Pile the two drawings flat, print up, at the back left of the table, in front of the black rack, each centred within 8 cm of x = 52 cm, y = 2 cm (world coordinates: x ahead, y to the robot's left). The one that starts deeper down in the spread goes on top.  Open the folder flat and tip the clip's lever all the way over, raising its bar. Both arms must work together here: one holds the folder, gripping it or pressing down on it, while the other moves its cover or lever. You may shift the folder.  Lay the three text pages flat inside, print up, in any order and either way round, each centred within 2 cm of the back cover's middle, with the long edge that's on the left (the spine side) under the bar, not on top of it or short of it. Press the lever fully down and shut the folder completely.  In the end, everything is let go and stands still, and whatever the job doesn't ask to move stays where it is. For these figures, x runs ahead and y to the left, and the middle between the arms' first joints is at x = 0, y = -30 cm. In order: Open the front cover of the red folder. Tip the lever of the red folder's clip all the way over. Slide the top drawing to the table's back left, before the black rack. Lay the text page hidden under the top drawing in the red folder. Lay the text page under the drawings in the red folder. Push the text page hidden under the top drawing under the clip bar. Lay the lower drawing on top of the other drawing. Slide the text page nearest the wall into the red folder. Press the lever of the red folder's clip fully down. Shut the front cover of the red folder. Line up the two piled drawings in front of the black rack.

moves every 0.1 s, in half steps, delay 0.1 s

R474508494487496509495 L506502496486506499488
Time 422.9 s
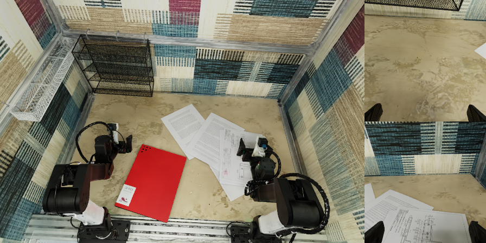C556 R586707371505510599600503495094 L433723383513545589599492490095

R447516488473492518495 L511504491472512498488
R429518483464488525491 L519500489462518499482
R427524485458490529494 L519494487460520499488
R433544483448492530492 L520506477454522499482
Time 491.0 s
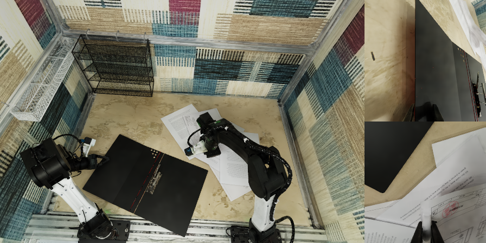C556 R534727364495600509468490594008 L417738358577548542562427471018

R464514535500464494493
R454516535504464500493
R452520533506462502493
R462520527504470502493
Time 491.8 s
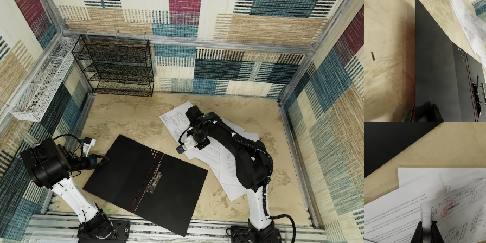C556 R519726374487598514441481579008 L417738358577548542562427471018

R434520535515466513493
R434520537515466513493
R429520539517464515493
R442520536515472513493
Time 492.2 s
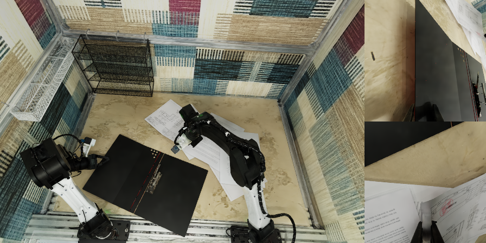C556 R508727380476595519429470563008 L417738358577548542562427471018

R432524533513472513493
R424526531513472515493
R430522533513476515493
R424526529511476517493
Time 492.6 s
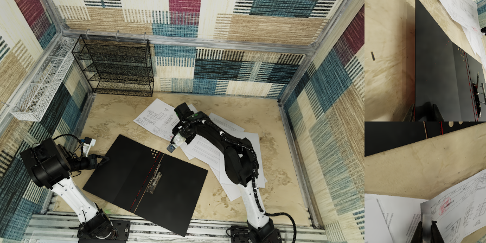C556 R499728384468593520424462553008 L417738358577548542562427471018

R420526530511478517493
R422524534511480517493
R416528530511480519493
R418530528509480519493
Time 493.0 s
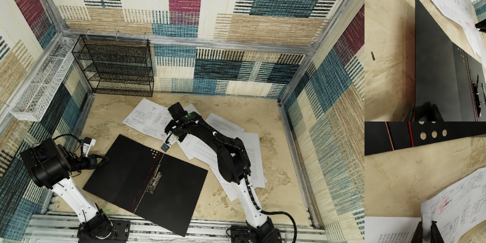C556 R487730388458588521422453542008 L417738358577548542562427471018

R420528528509482519493
R429528523509484515493
R441528518507488514493
R449526516505490510493
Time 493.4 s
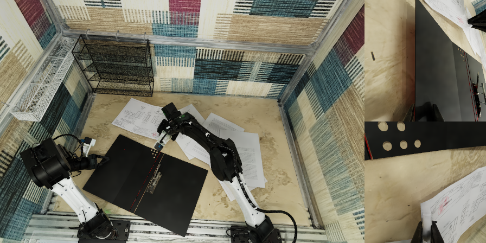C556 R476733391450584520423446534008 L417738358577548542562427471018

R457524515505492510493
R471524512502494506493
R480530505
R480530507
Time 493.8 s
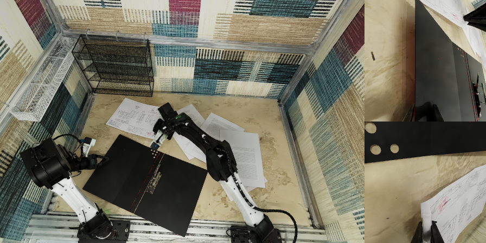C556 R471733392446582521424442531008 L417738358577548542562427471018

R480532505
R480536503
R482538501
R486536501
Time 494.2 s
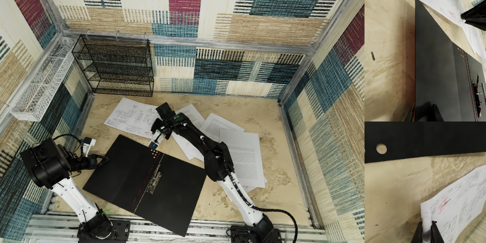C556 R468734393445581521425441530008 L417738358577548542562427471018

R492532501
R496528500
R496524504
R496524504
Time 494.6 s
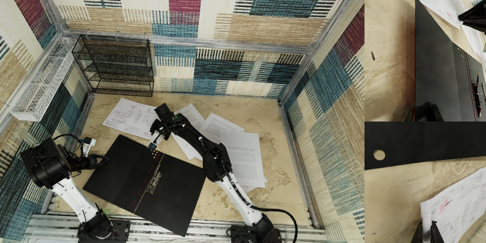C556 R467735393445581520424442529008 L417738358577548542562427471018

R498524502
R498516502
R498510502
R498508502
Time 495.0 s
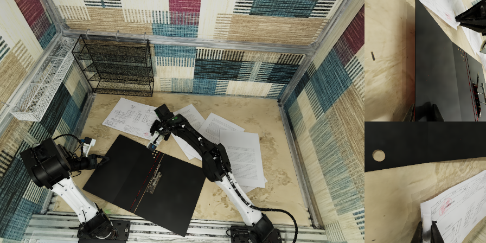C556 R467738393446582519424443530008 L417738358577548542562427471018

hold
hold
hold
hold
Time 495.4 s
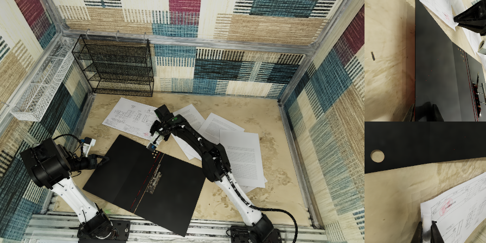C556 R467738393446582520424442530008 L417738358577548542562427471018

hold
hold
R500500500500500500518
R500500500500500500518
R500500500500500500514
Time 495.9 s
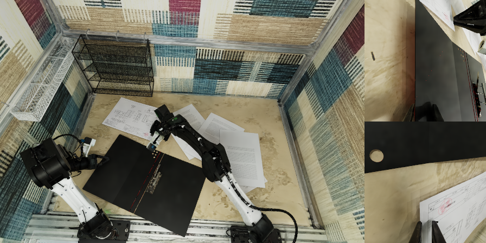C556 R467738393446582520424442530024 L417738358577548542562427471018

hold
hold
hold
R504490500513500511500
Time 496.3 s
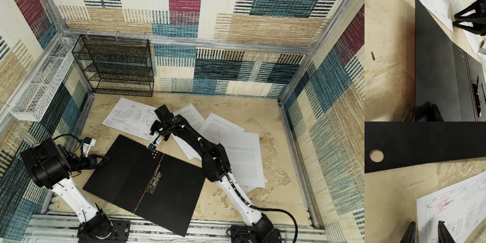C556 R467738393446582520424442530025 L417738358577548542562427471018

R506480500524500522500
R500500500500500500500
R500500500500500500500
R498504504
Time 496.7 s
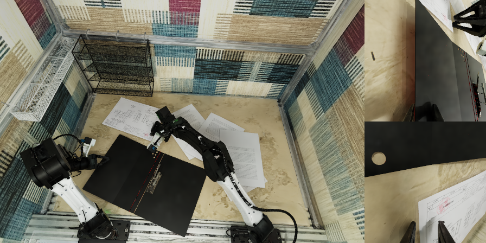C556 R466738395442579522426438528024 L417738358577548542562427471018

R508512493496500494500
R508506493496500496500
R508504493
R508504493
R508504493
R508504493
R508506493
R508504495
R508504493
R506504496
R500478500502500500500
R493432509511500507500
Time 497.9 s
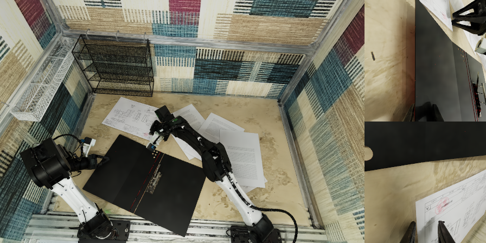C556 R466739394443580521426439529024 L417738358577548542562427471018

R489408513515500513500
R487412515515500513500
R485412517517500515500
R483416519517500515500
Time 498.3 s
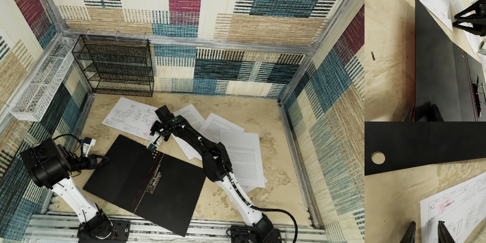C556 R467738393444581520425441530024 L417738358577548542562427471018

R483420519517500515500
R481422521517500515500
R481424521517500515500
R483428521517500513500
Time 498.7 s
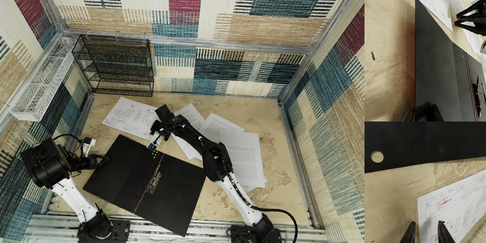C556 R467735393443580521426440529024 L417738358577548542562427471018

R485444517513500511500
R489468513509500507500
R492492507
R496504502
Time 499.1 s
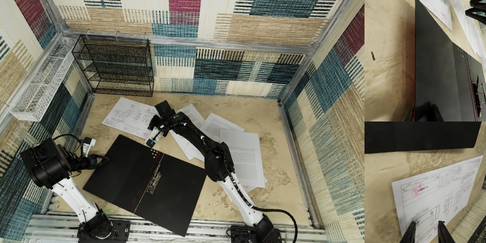C556 R465727396439575526429434525024 L417738358577548542562427471018

R500508500
R500510498
R500512498
R500512498
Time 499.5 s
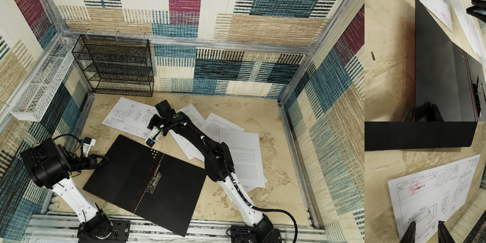C556 R465726396439575527429434525024 L417738358577548542562427471018

R500512498
R502512498
R502514496
R502514496
R506512496509500509500
R512508493521500521500
R516492495532500530500
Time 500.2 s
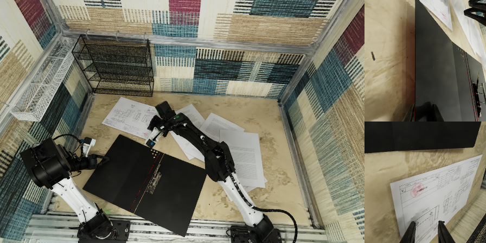C556 R466732394440576525429435526024 L417738358577548542562427471018

R499434520551500547500
R484400535562500556500
R490406533562500556500
R498416532560502554500
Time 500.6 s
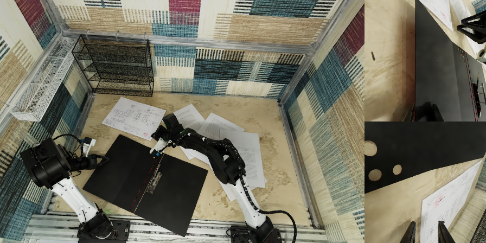C556 R469735389429561535440421513024 L417738358577548542562427471018

R504418530558502552500
R508414528556504550500
R510408523556504550500
R519412515533516536500
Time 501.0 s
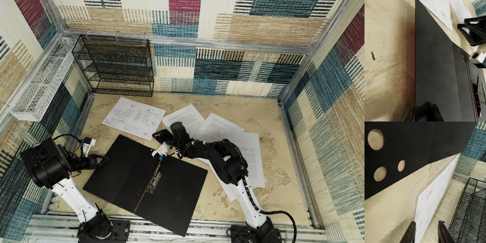C556 R470734390420541544453411499024 L417738358577548542562427471018

R528426506510526523500
R536438501491534511500
R540430503482540507500
R540436499476542504500
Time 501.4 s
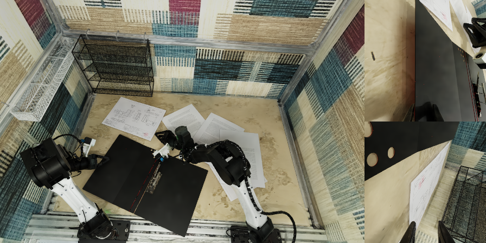C556 R475728389423535554461408504024 L417738358577548542562427471018

R544458493470544498500
R549482489464546495500
R555498486461546491500
R557502486459546489500
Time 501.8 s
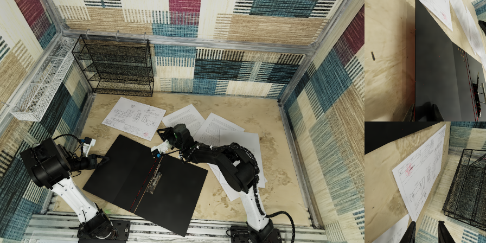C556 R478722387434544561463410524024 L417738358577548542562427471018

R559500484459546489500
R559494484459546491500
R555486486461546491500
R553478486463546493500
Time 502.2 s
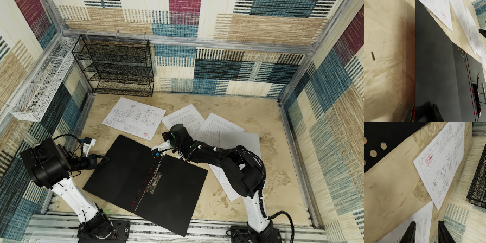C556 R485724384449561560465421550024 L417738358577548542562427471018

R553474484465544492500
R543480489475534494500
R541484487477532494500
R539486487477530494500
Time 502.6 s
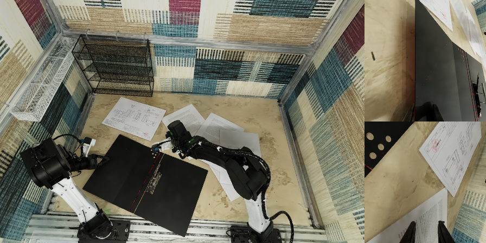C556 R489723382460571558471430565024 L417738358577548542562427471018

R537482487479528493500
R530478492486522495500
R528480492488520495500
R530484492488520495500
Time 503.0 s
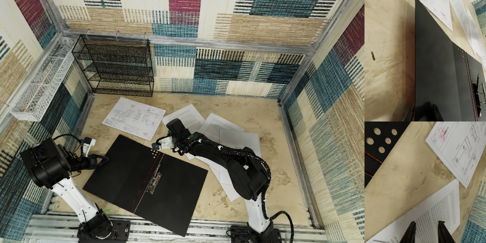C556 R492723380467578554477439576024 L417738358577548542562427471018

R530482492488520495500
R530482492486520495500
R526484494490518495500
R522486498494514496500
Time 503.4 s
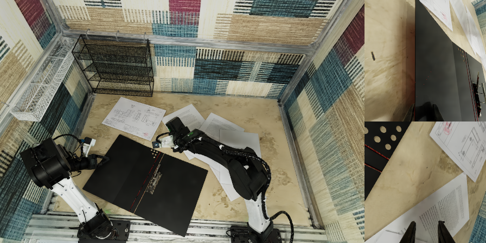C556 R495721378472583549483446582024 L417738358577548542562427471018

R520494499498510496500
R518496501500506496500
R514492503502506496500
R512492505502504496500
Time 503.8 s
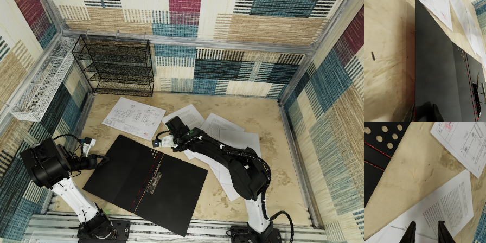C556 R495721378474584548485447584024 L417738358577548542562427471018

R510492505
R506490506
R500488504
R498488504
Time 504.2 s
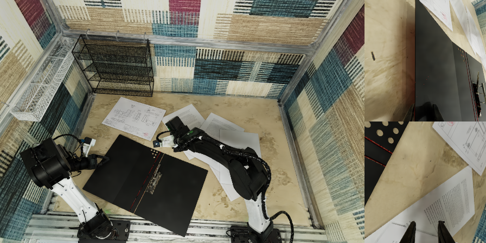C556 R497721377476585548485448584024 L417738358577548542562427471018

R498490502
R498494500
R500496500
hold
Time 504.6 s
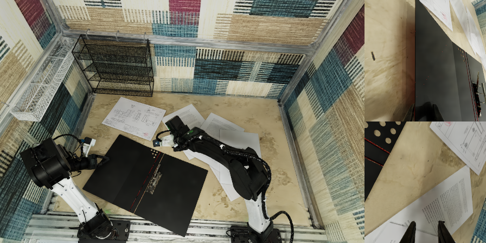C556 R496720378476584549485447584024 L417738358577548542562427471018

hold
R512498493490510499500
R523498486478522496500
R533498482468530494500
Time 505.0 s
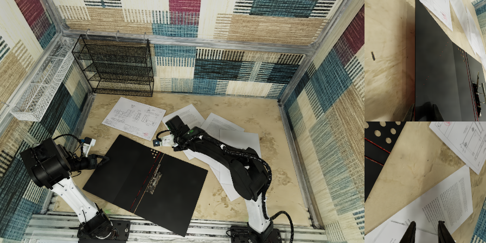C556 R497718377477585547487449585024 L417738358577548542562427471018

R540508477459536493500
R552536468451538487500
R557560462445540484500
R559570456441538482500
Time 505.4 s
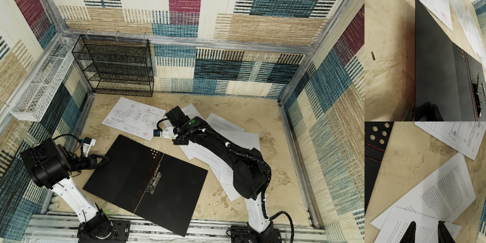C556 R501710378484590541503459591024 L417738358577548542562427471018

R557568452441538482500
R557558452447540486500
R559552452451544489500
R563552449461548493500
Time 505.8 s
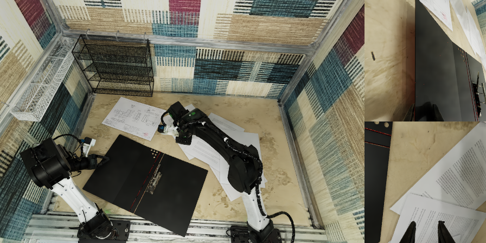C556 R508712374493597525520477595024 L417738358577548542562427471018

R561548454470552496500
R561546456476554500500
R559526458482556503500
R554508468490556507500
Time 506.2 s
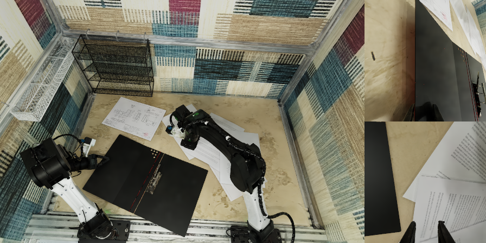C556 R518718368500599515543487589024 L417738358577548542562427471018

R550506474493558509500
R550514474493558509500
R552522474490558507500
R552526474490556507500
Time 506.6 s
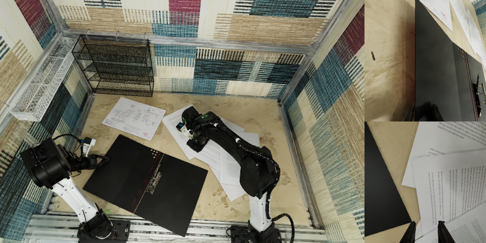C556 R526717365500599515567489574024 L417738358577548542562427471018

R552524476490556507500
R552522476492556507500
R552522476492556507500
R552522474490556507500
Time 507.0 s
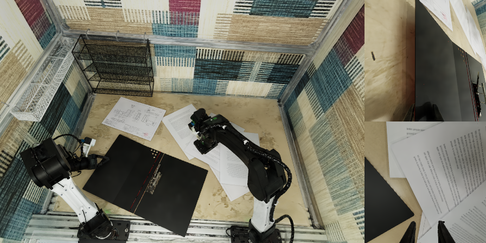C556 R534717363501599514585492553024 L417738358577548542562427471018

R550522474490556507500
R552524474490556507500
R552526472490556507500
R535524478490540505500
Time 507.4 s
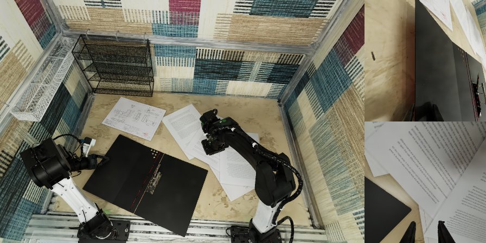C556 R543718360501599513596495528024 L417738358577548542562427471018

R531522480490538503496
R529522480490534503500
R535524478490534503500
R527522478490526503500
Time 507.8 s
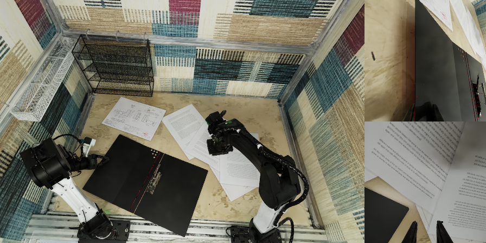C556 R547719359501599512599498510021 L417738358577548542562427471018

R521520481492522503500
R517522483492520503500
R521522481490520501500
R525522480490520501500
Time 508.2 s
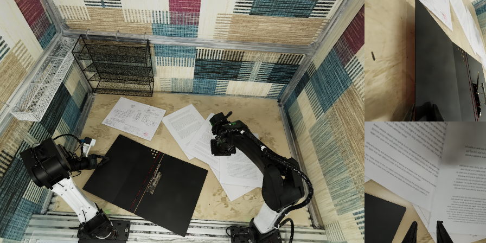C556 R550719358501599513600499500021 L417738358577548542562427471018

R525522480490520501500
R523522478490518501500
R515520481490512501500
R509520483490508501500
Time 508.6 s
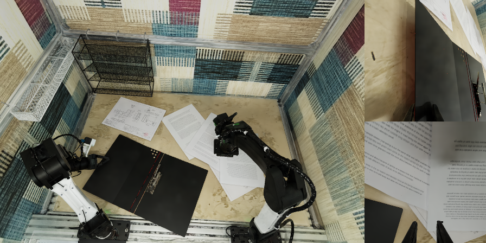C556 R552719357501599512600500493021 L417738358577548542562427471018

R505522484490504501500
R505522484490504499500
R505522484490502499500
R507522483490502499500
